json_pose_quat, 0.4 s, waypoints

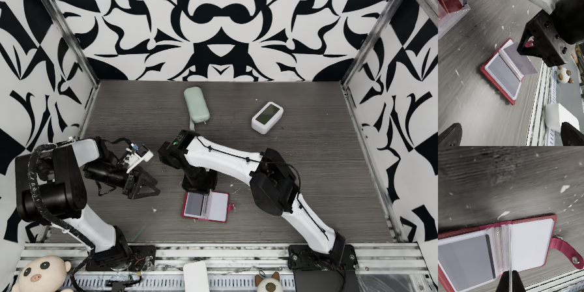R 193 50 61, -13 -23 -96, -12 -96 25, 2. L 197 215 98, -11 -88 -47, -62 -31 72, 90. Camera -93 18 839, 51 -1 -86, 0 -100 1
{"right": {"position": [0.193, 0.050, 0.061], "rotation": [0.120, 0.989, -0.070, -0.059], "gripper": 0.002}, "left": {"position": [0.197, 0.215, 0.098], "rotation": [0.501, 0.798, -0.310, 0.126], "gripper": 0.090}}

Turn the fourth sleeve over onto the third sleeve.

{"right": {"position": [0.189, 0.046, 0.065], "rotation": [0.125, 0.987, -0.069, -0.072], "gripper": 0.000}, "left": {"rotation": [0.500, 0.798, -0.311, 0.127], "gripper": 0.091}}
